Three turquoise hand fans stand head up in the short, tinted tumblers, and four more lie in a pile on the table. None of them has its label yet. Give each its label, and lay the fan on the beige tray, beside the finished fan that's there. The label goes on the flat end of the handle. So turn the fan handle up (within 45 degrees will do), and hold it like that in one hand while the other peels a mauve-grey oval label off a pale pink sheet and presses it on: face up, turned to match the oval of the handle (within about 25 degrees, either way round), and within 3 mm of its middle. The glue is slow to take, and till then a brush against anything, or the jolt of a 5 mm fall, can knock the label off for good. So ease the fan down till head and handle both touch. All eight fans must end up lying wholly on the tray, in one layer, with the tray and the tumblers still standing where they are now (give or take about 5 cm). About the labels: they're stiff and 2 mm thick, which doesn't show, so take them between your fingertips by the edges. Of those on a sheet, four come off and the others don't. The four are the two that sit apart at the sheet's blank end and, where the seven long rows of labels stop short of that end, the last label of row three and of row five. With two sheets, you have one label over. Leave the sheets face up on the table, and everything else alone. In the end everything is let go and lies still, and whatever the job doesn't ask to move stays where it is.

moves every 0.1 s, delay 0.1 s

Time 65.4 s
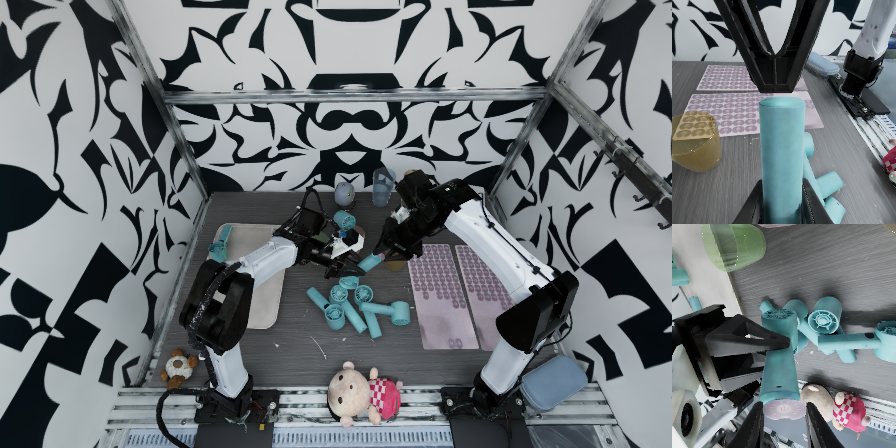C551 R528662355449586500584550478027 L522678354592534479481490402022

R501495499
R500497500
hold
hold
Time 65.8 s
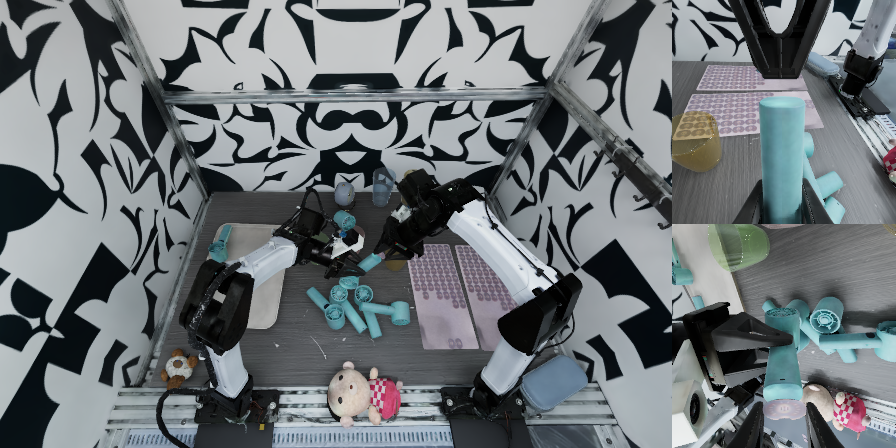C551 R528660355448585502583551479027 L522678354592534479481490402022

hold
R501502499
R501502499
R501502499
R500502500
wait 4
R500502502
R499502502
R498503502
R497505503500500500500
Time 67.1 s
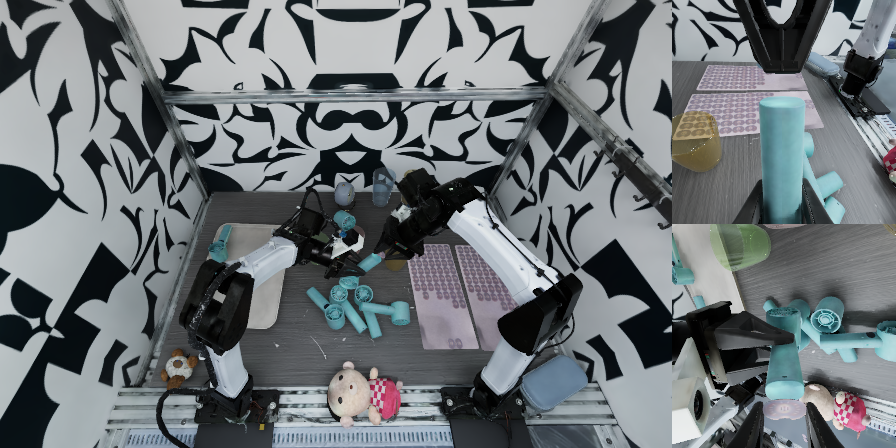C551 R528660354448585502583551480027 L522678354592534479481490402022

R497506503
R497508503
R496509503
R496510502
R497510502
R498509502
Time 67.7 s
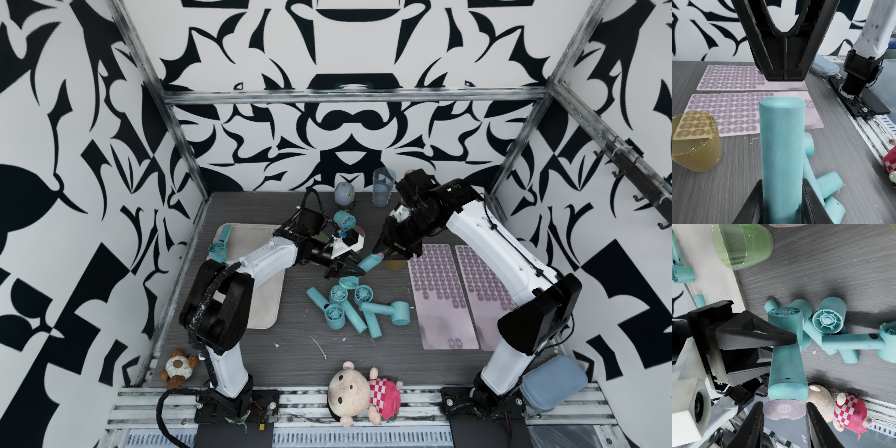C551 R527660354448585502583552481027 L522678354592534479481490402022

R499507503
R499507502
R499506502
R499506502
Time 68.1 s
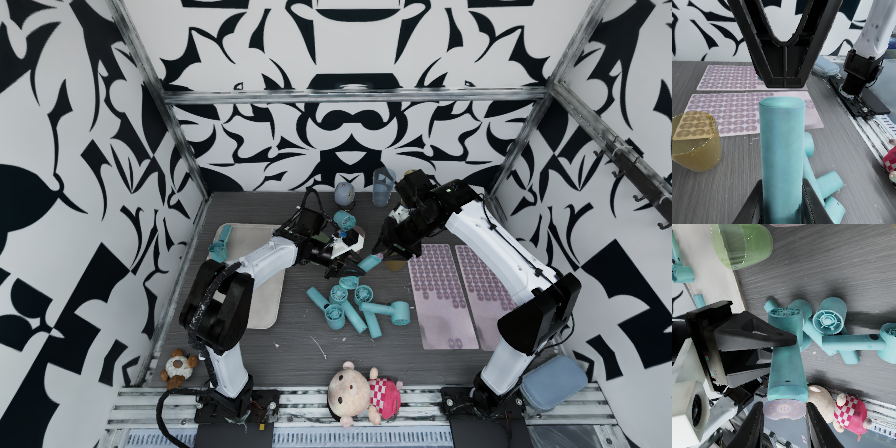C551 R527661354448585502583552481027 L522678354592534479481490402022

R500505502
R500504502
R500503501
hold
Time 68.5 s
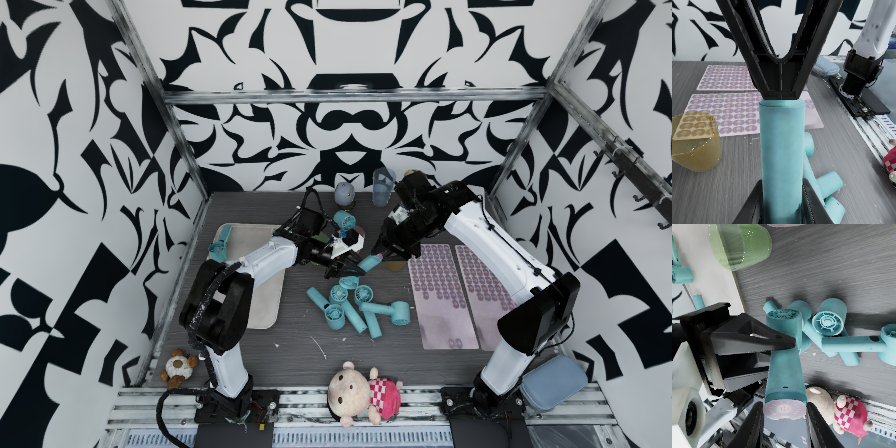C551 R527662355448585502583552480027 L522678354592534479481490402022

hold
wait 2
R499502501
R499503501
R498504501
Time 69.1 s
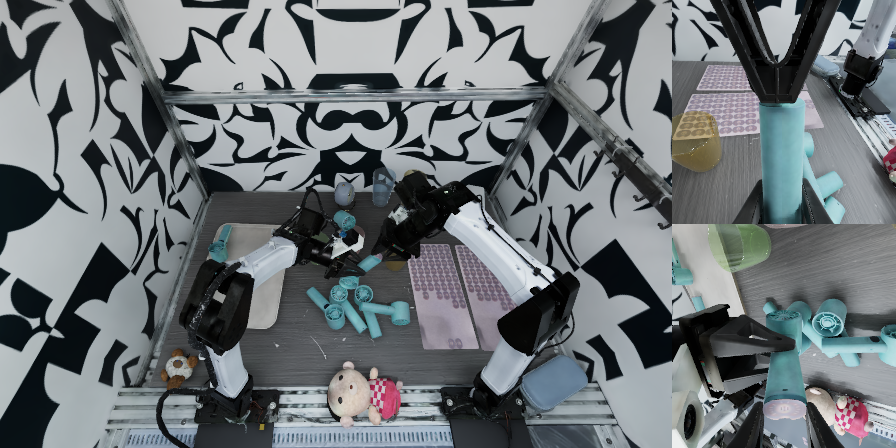C551 R527662355448585502583552480027 L522678354592534479481490402022

R498505500
R498504500
R499503500
hold
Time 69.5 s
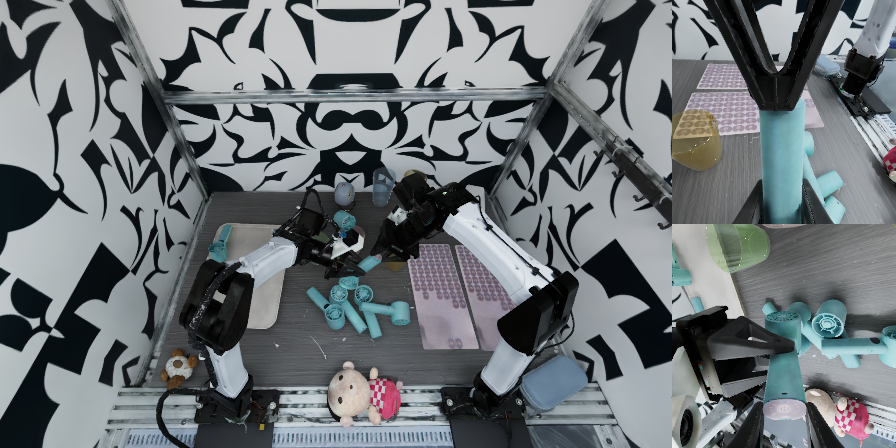C551 R527663355448585502583551480027 L522679354592534479482490402022

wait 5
L501498500
L501498500
L501498500
L501498500
L501498500
R499500499500500500514 L501498500
R499500499500500500509 L501498500
R499499499500500500505 L501498499
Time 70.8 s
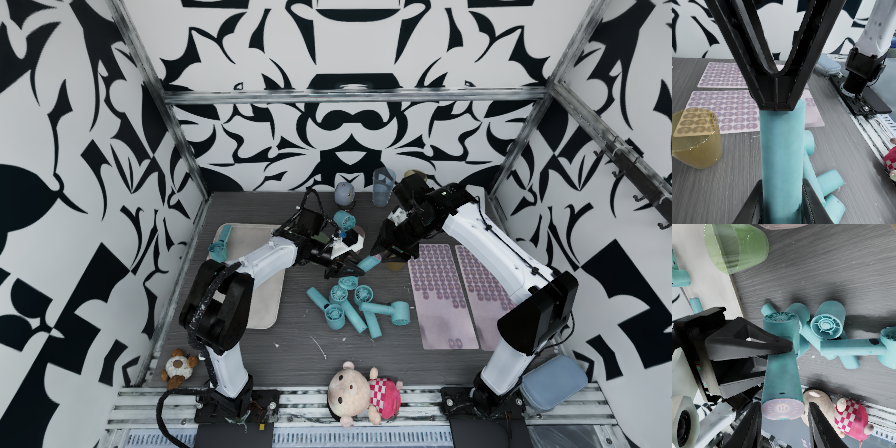C551 R527664355449586502584551479034 L521679354592535480483490402022

R498498498 L503498498
R498498498 L503498498
R498498498 L502498498
R498498498 L502498498
R498498498500499501505 L502498498
R498498498500499501505 L502498499
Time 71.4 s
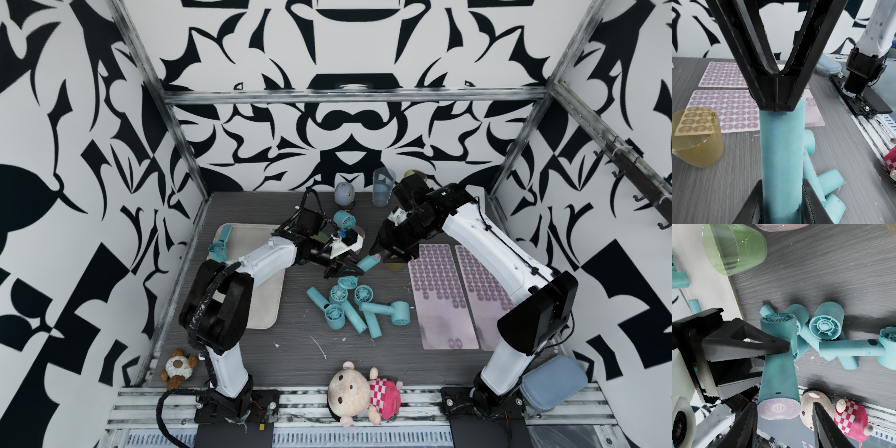C551 R527664355449586503584550479037 L521679354592535480483489402022

R498498499 L502498499
R497497499 L502498499
R497498499 L502498499
R498498499 L502498499
R498498499 L502498499
R498498499 L502498499
R502493497499499501500 L502498499
R506489496498499501500 L501499499
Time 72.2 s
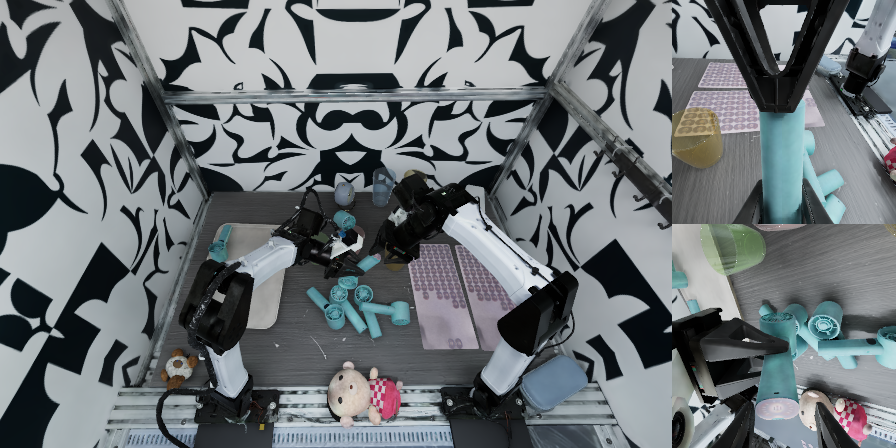C551 R527664355450586502584550479040 L521679354592534480482490402022

R510482498
R519478504501501499500 L494503505499497503490
R514487518508497496500 L480510511494490510490
R509498530515492492500 L467518513489484517490
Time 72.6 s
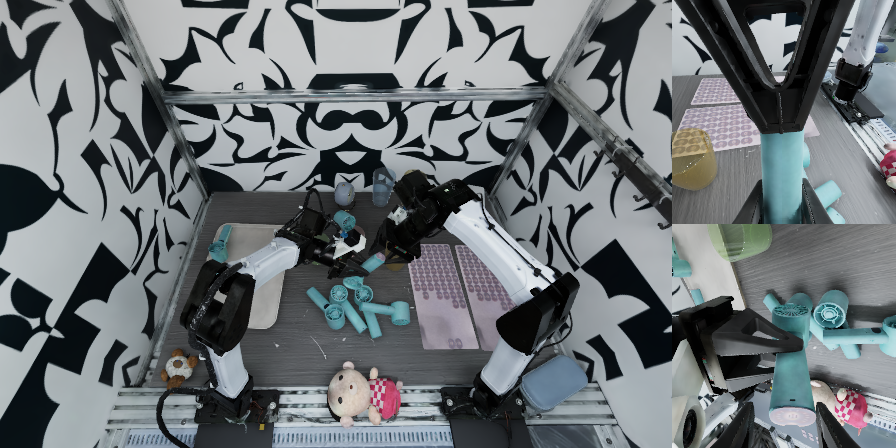C551 R527660353448585499584551481041 L524675352593529476477493403022

R503508541519489489500 L455521515486479521490
R502517547522487485500 L448519516485478522490
R507516537517491486500 L459513510489483517490
R506515537518491486537 L459513508488483517490
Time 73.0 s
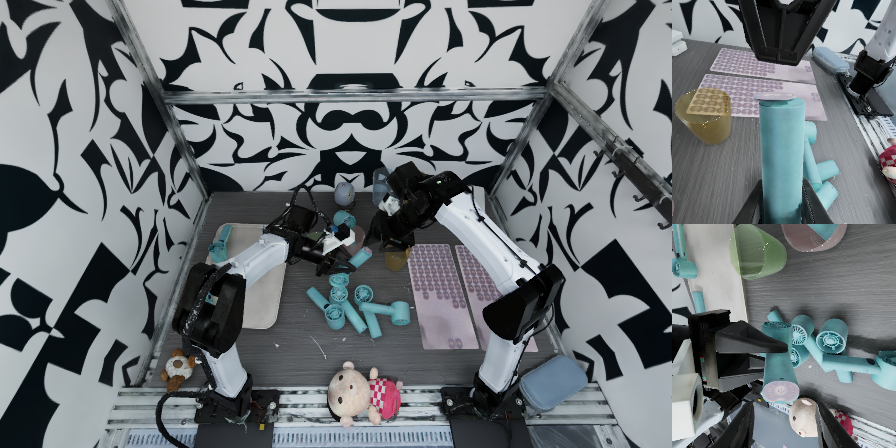C551 R523661361451587505587550498041 L514679357591540487494481402022

R507513540520490485537 L458511509488482518490
R507509537518493487520 L463508508490485515490
R506513540519491486500 L459506512491484516490
R506515543520491484500 L457506512490483516490
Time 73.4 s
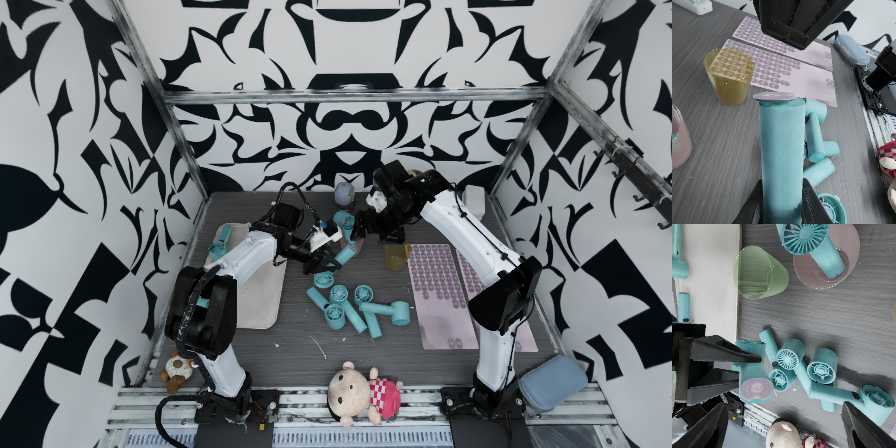C551 R520664368456589512589542515078 L504681360587550495510472405022

R503515550523489484500 L452507514489481518490
R501517552524488483500 L448508515488480519490
R502517552524488483500 L448509515488480519490
R503515552525488483500 L448510515488480519490
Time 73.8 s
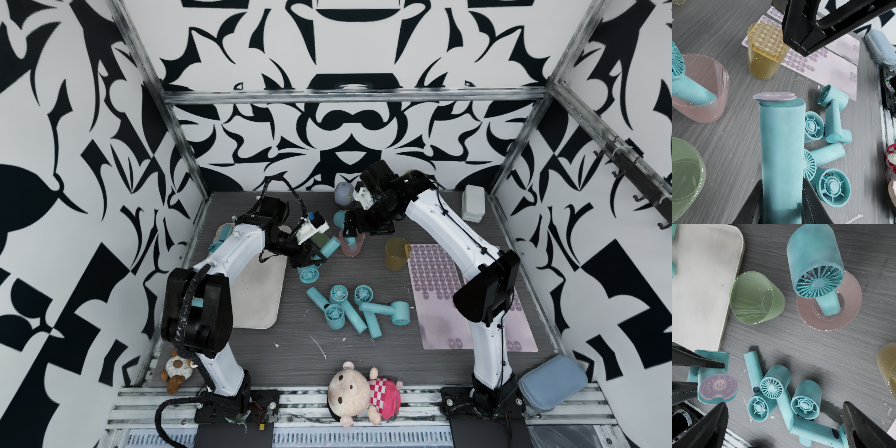C551 R515669378461590521589530534078 L493681367580560505529468410022

R503513553525488483500 L448514514487480518490
R502512553526488483500 L448518515486480518490
R501513552524490484500 L448522515484480518490
R502515548521491485500 L448524515484480518490
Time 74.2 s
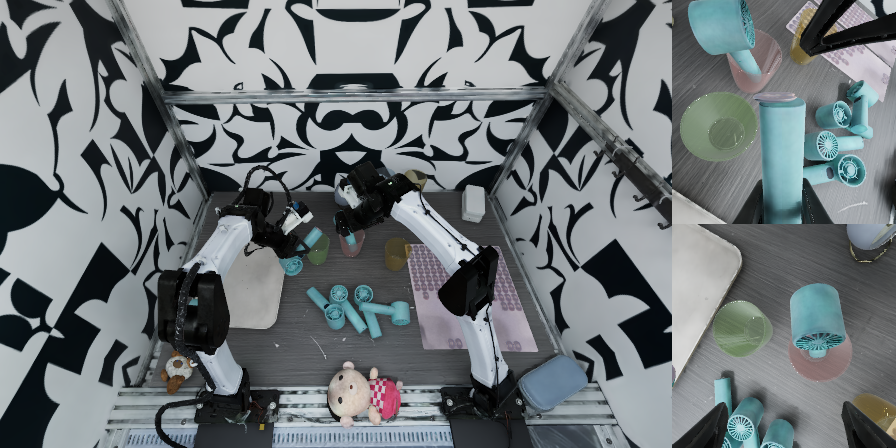C551 R510675388466588533584513553078 L480681374570570514549467419022

R507509538516496488500 L448523514484480518490
R513504529511500491500 L448521513484480518490
R517498521508503493500 L447520513485480518490
R517496519507504494500 L446521512485480518490
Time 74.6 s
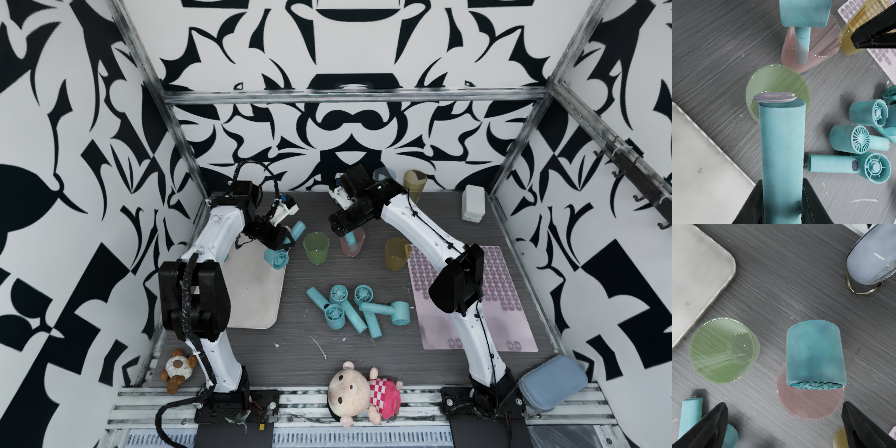C551 R507679394468587539579502561078 L468684381558579519566468432022

R517497518506504494500 L445522511484480518490
R517498517505504494500 L445522510484480518490
R516500514504504495500 L445522509484480518490
R514504508502504495500 L445522507484479518490
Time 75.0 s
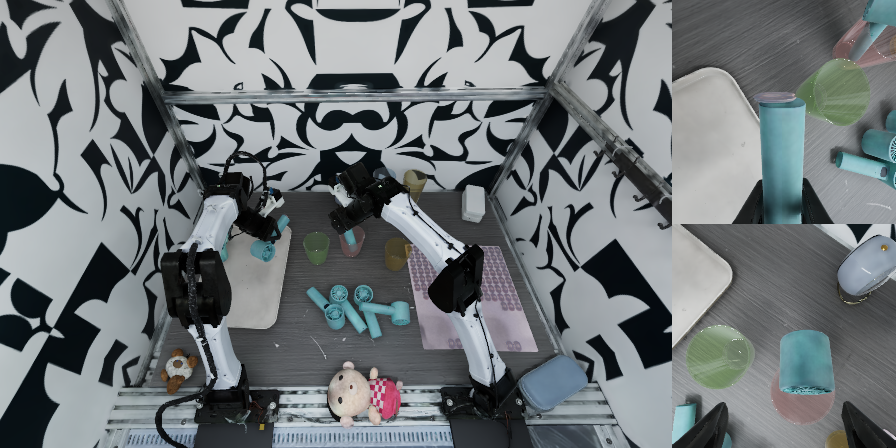C551 R507677397469585543579497561078 L455687389544587521581472448022

R512506505500503496500 L444521506484479518490
R509506503499502498500 L443521505484479518490
R505505501 L443521503484479518490
R502505499 L444521501485479518490
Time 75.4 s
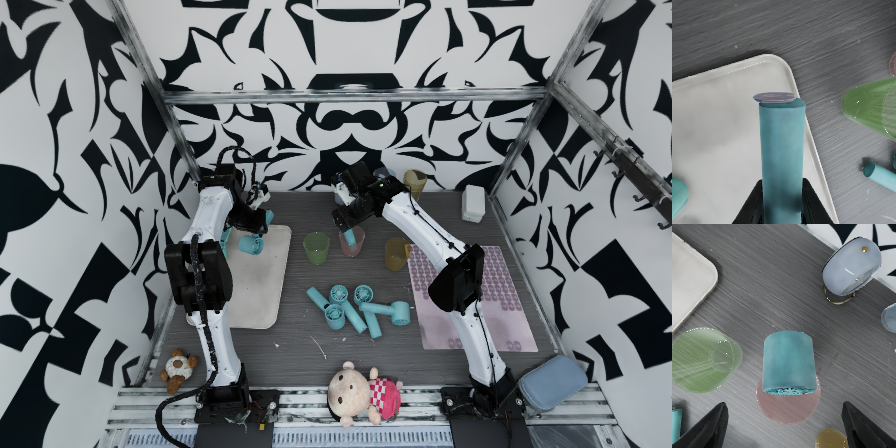C551 R510677399474585545581494559078 L443690397529593521591479465022

R499502498 L456518494486484514490
R499501498 L460518493487486513490
R499501498 L463517493488487512490
R499501498 L463518495489488512490
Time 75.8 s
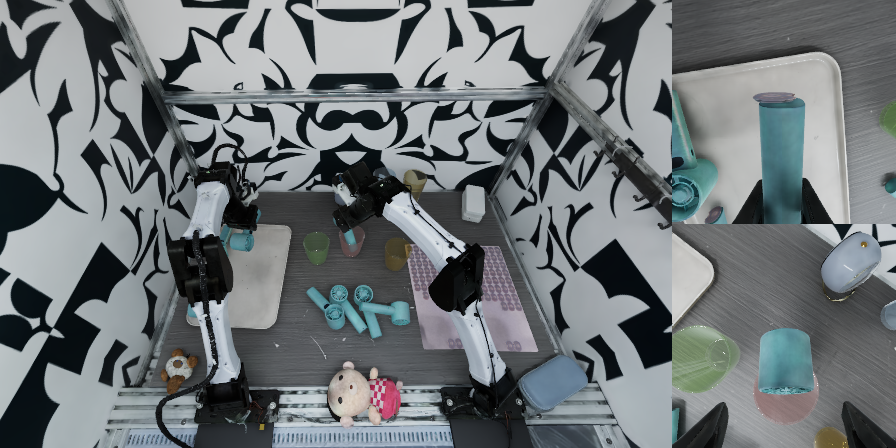C551 R510678399474585545581494559078 L434692400518596519597486479022

R498500498 L467517492490489511490
R499499499 L470517491490491510490
L473516491491492509490
L474516493492493508490
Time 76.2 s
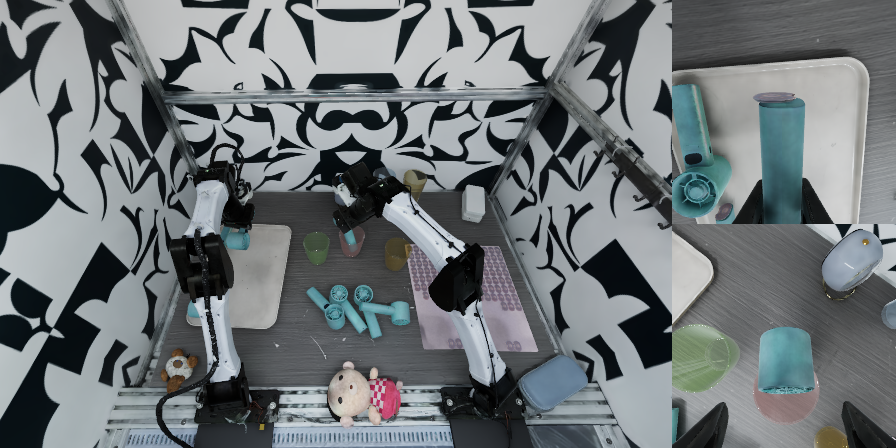C551 R510678399474586545581494559078 L429695403512598518599491486022

L474517492492494507490
L474516492492494507490
L475516493492494507490
L476515492492494507490
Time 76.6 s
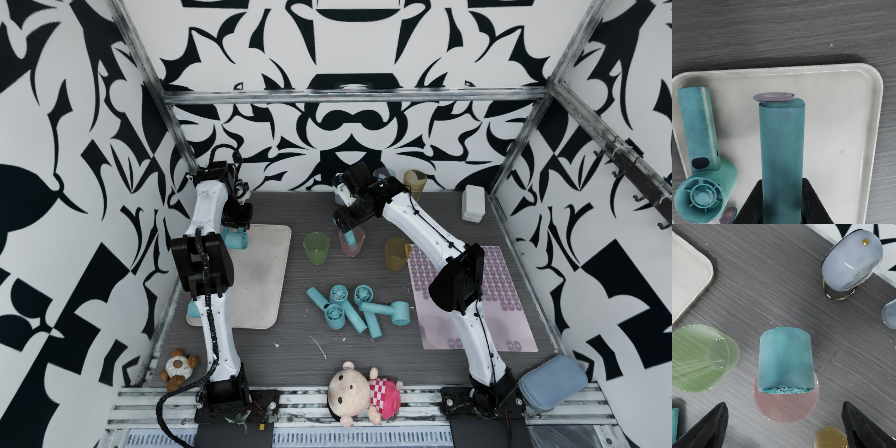C551 R510678399474586545581494559078 L427696404510598518599492489022

L479514490492495507490
L480512488492496507490
L481511487492496506490
L482511487492497506490
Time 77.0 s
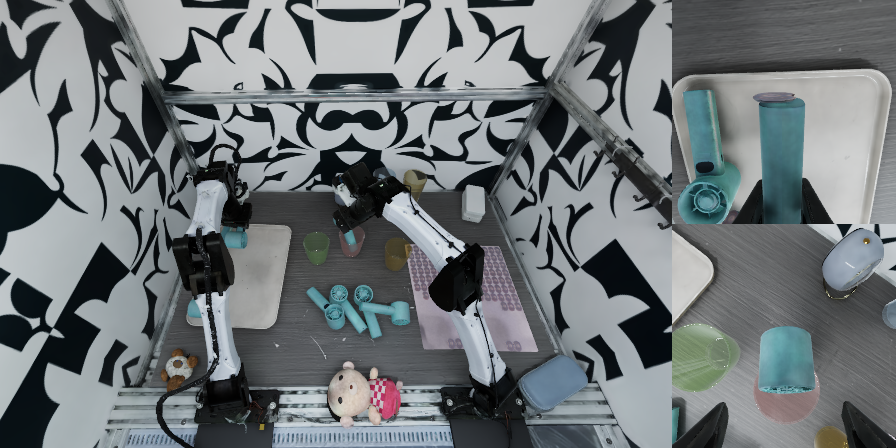C551 R510678399474586544581494559078 L426697405509598518599493491022

L482511487492497506490
L482511487492497506490
L484510488493497505490
L488507491495498504490
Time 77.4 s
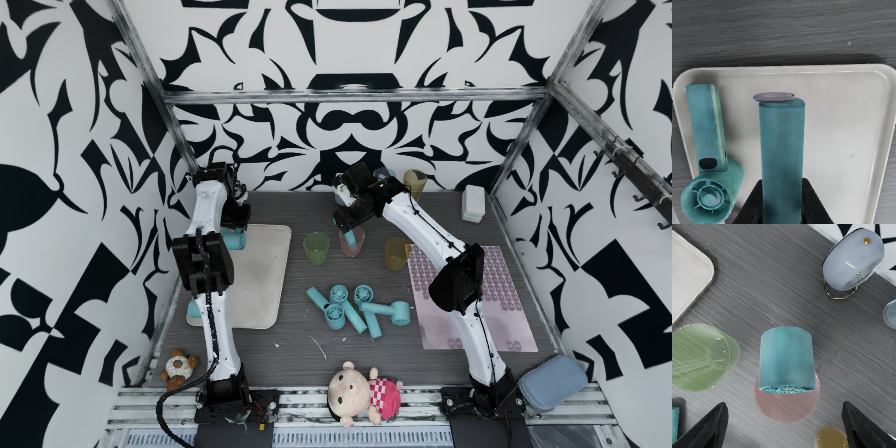C551 R510678398474586544581494559078 L423699404507599515600495492022

L494502495497499503490
L499500498
hold
L502500501
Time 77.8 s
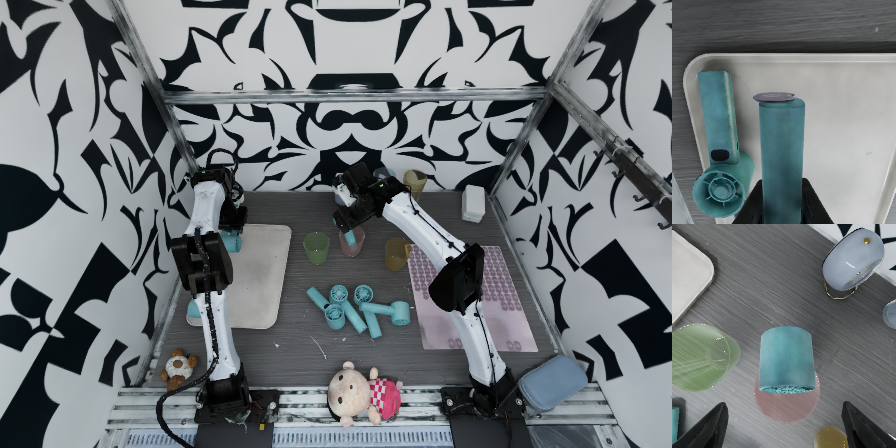C551 R510678398474586544581494559078 L420700402503599512600498494022

L503500501
L503500502
L502500501
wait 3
R497506505501501500500 L499508504502500501490
R494513511502501501500 L498516508503500502490
R492520514 L499525507
R492525517 L499525506503500502490
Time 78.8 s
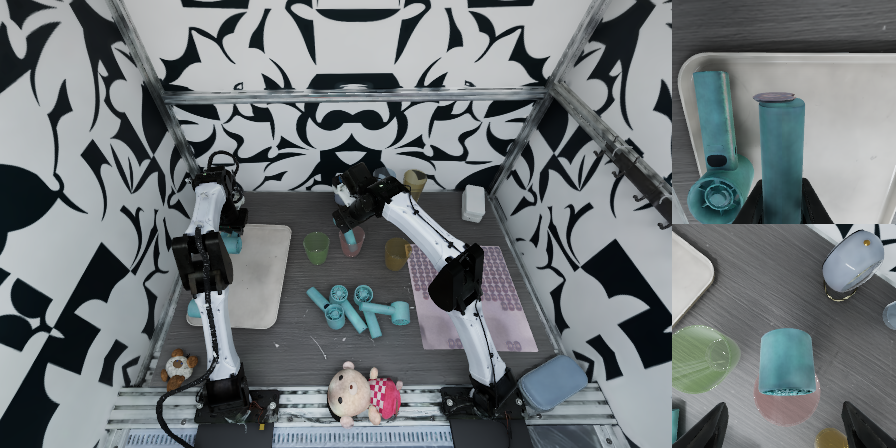C551 R510679399474585545581494559078 L420703403503599512600498495022

R493528516 L500524505503500501490
R494528514500501499500 L501522505503501501490
R495524513 L501516505503501501490
R496521513 L501515504
